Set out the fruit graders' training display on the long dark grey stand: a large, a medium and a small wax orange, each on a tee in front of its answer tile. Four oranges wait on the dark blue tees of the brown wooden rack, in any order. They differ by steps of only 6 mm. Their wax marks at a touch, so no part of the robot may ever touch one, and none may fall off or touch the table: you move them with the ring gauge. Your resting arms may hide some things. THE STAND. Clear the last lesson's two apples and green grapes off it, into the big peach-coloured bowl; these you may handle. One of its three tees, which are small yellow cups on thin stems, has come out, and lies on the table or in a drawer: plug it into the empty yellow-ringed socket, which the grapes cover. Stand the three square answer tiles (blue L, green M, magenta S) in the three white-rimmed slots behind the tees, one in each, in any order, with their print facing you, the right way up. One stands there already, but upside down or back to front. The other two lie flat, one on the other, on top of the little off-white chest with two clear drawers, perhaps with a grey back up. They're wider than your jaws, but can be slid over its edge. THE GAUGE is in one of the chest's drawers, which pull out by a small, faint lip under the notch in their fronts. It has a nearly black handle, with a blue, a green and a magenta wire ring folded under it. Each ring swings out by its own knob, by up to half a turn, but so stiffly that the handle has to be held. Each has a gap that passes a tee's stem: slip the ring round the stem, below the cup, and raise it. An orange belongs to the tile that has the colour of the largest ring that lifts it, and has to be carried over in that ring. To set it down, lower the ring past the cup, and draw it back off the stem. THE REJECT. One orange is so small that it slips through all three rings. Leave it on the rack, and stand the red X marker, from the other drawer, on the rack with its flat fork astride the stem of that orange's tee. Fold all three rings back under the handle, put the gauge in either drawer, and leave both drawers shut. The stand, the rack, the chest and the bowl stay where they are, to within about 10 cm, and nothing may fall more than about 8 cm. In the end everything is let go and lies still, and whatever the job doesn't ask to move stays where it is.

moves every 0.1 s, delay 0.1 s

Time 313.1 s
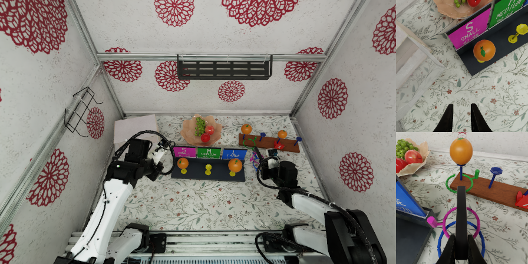C551 R582695365480546587597500522014 L460667345521582553581516444021

R500502499
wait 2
R500502501
R500502502
R499501506
R499498510501499501490
R498497515
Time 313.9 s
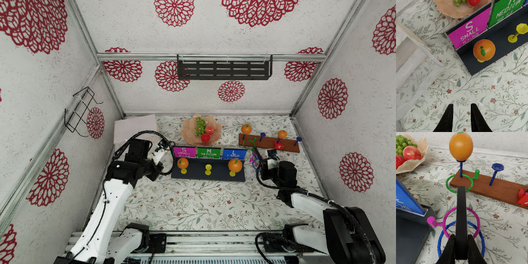C551 R582697365480548585597501522014 L460667345521582553581516443021

R498495519504500501490
R499495520504500501490
R499495519504500501490
R499493519504500501490
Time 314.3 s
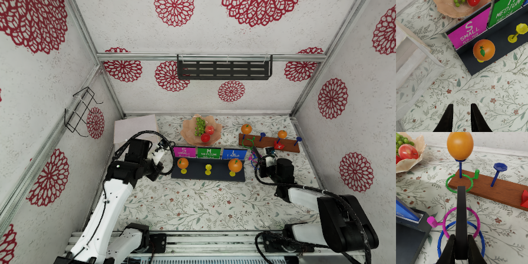C551 R582699369480549585597501522014 L460667345521582553581516443021

R499493519504500501490
R499493519503500501490
R499494518
R499494518
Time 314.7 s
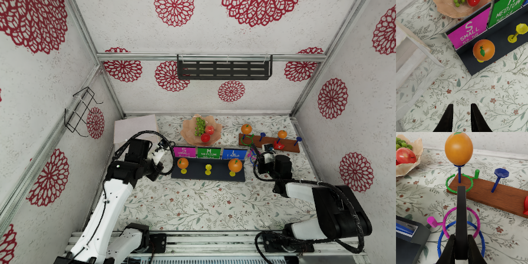C551 R582699374480547586597501522014 L460667345521582553581516443021

R499494518
R498495518
R497496517
R497497514
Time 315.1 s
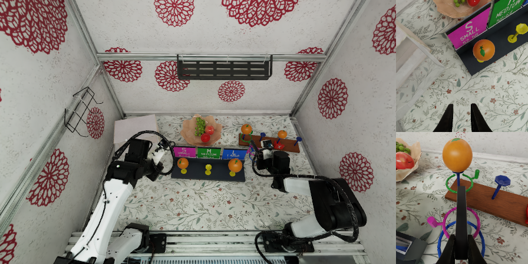C551 R581699379480547586597501523014 L460667345521582553581516443021

R496498511501499500490
R497496507
R498494504500499500490
R499487503
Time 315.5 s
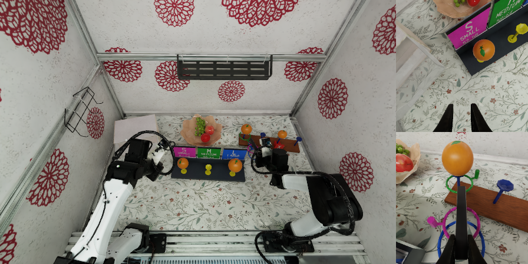C551 R580699382479547586597501523014 L460667345521582553581516443021

R499483501
R499477500
R500474499
R500476498
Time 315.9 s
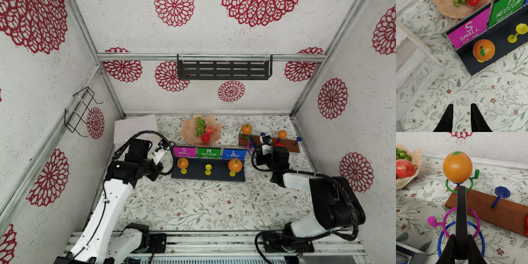C551 R580694383479546586597500523014 L460667345521582553581516443021

R500480497
R500482496497500500490
R500480496
R500478497
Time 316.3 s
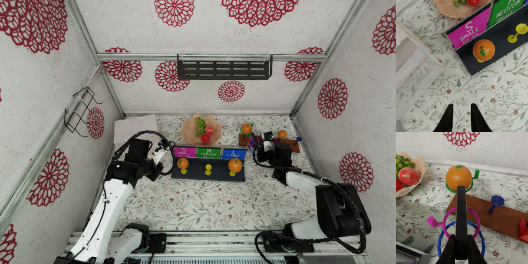C551 R580688384479546586597500523014 L460667345521582553581516443021

R500478497
R500481498
R500483498
R500487498
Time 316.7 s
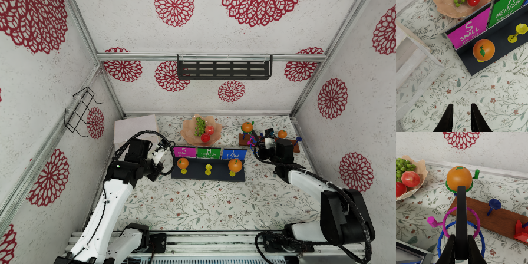C551 R580683383480547586597500523014 L460667344521582553581516443021

R500489499
R500489499
R500488500
R499487501503500501490
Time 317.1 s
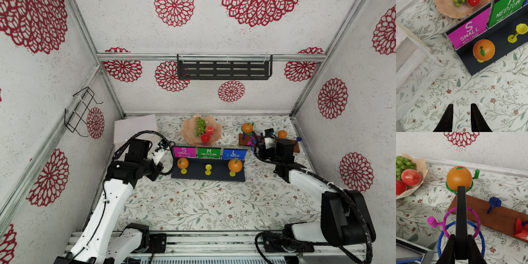C551 R580683383480549585597500523014 L460667344521582553581516443021

R499486501503500501490
R500487501503500501490
R500491501
R500497500
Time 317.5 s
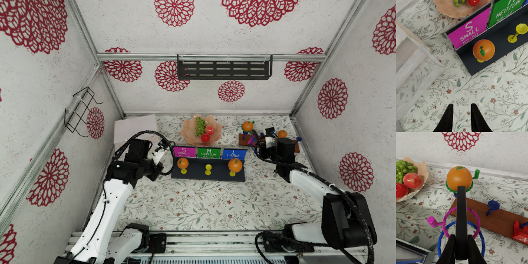C551 R580680383480547586597500523014 L460667344521582553581516443021

hold
R500502500
R500502500
R500502500
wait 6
R500499499
R500497498
R502489496
R504480494
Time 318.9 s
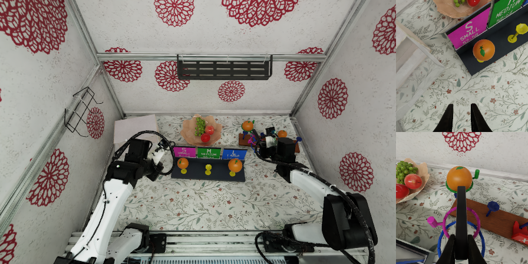C551 R580680383479547586597500523014 L460667344521582553581516443021

R505466490502501501490
R506457487
R508454482501502500490
R509456478499503500490
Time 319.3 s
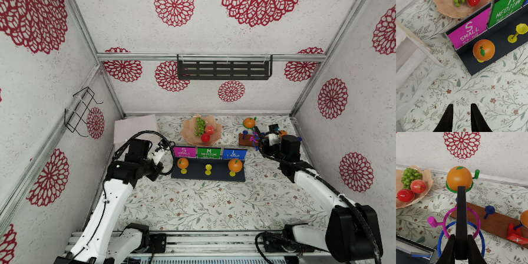C551 R580670380479545587597500524014 L460667344521582553581516443021

R505463470497503500490
R502470465496503499490
R496479461495503499490
R492485459494502499490
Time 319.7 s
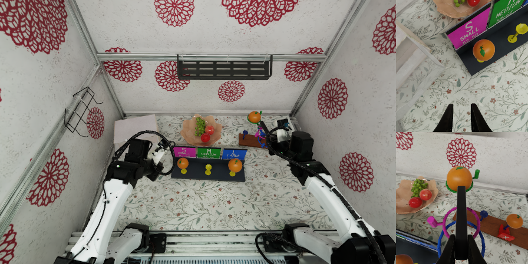C551 R581654373479542588597500523014 L460667344521582553581516443021

R493493468495502499490
R493497469495503499490
R490497468496504499490
R491498472497504499490
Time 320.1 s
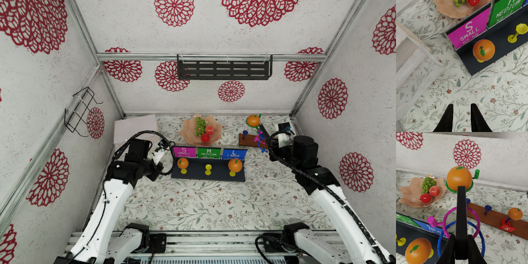C551 R576650362477544587597501525014 L460667344521582553581516443021

R489495471499504499490
R489495471499505499490
R492498477499505499490
R491498477499505499490
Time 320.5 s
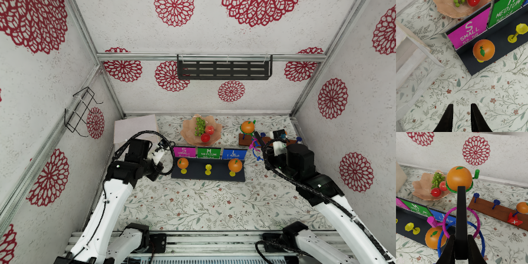C551 R568648352474546585596502528014 L460667344521582553581516443021

R490500477500506499490
R493500482500506498490
R491500482500505499490
R491500482501506499490
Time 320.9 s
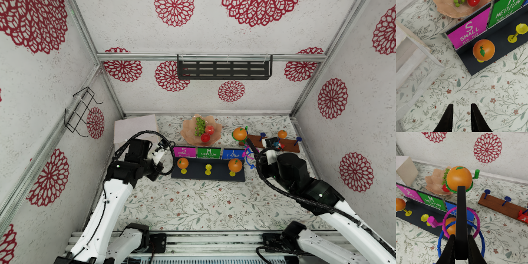C551 R560648344471547583595502532014 L460667344521582553581516443021

R482500478501503499490
R478500477501501499490
R481500482502502499490
R482501485502502499490
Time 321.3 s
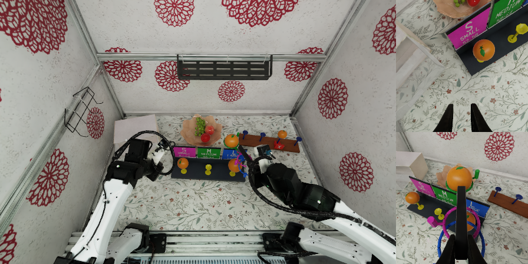C551 R550649335466548581593502538014 L460667344521582553581516443021

R481504487502501499490
R480506488502501499490
R479512490503500499490
R478516492503499500490
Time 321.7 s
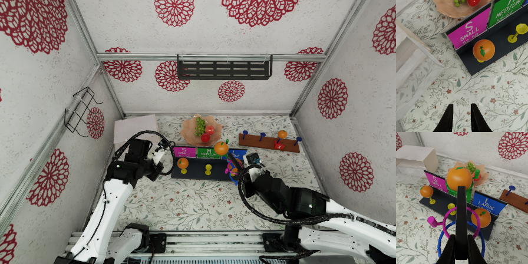C551 R541652329461549578590502544014 L460667344521582553581516443021

R480525497504499501490
R481535499504499500490
R488527502504501500490
R491525505504501501490
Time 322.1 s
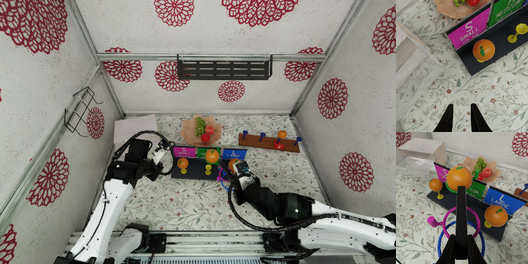C551 R534661325456550575587501550014 L460667344521582553581516443021

R494524509505501502490
R498521509504502502490
R500524510504501500490
R501520511504501501490
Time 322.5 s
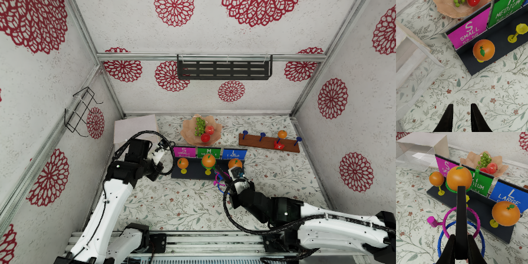C551 R532669326455549575586502551014 L460667344521582553581516443021

R502520511503501500490
R503520510
R502516509
R502515508503501499490
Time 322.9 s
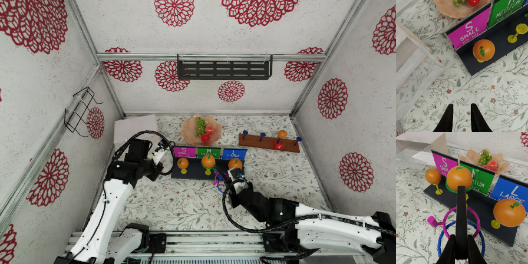C551 R532674328454548575586502551014 L460667344521582553581516443021

R502514506503501499490
R503513506503501499490
R504512507502501499490
R504512507502502498490
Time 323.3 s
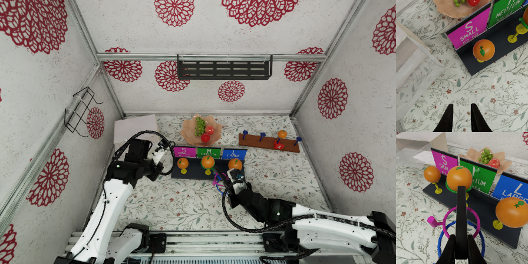C551 R531677329454547575586503551014 L460667344521582553581516443021

R504511506502502498490
R504511504502501498490
R505510504502502498490
R505508504502502498490
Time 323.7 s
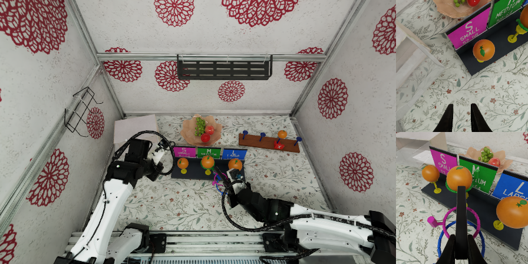C551 R531679330454547575586503551014 L460667344521582553581516443021

R505507504502502498490
R505507504502502498490
R506508504502502497490
R506508504502502497490
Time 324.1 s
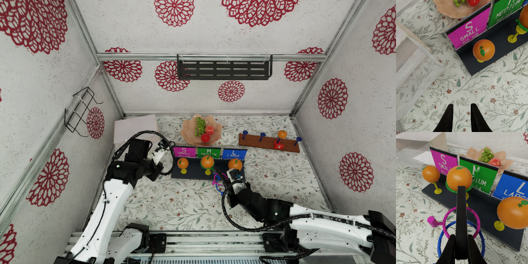C551 R531679330453546575586504551014 L460667344521582553581516443021

R506506503502502497490
R504502503
R503499503
R502499503
